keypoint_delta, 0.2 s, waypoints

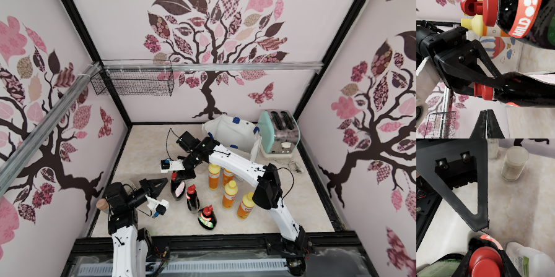R -141 677 345, -63 75 -23, -33 1 94, 31. L -183 661 322, 74 11 66, -6 99 -11, 0. Camera 856, 0 76 64, 100 0 0

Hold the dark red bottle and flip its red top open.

R505499496491502532512501474 L503490499504496496505496494
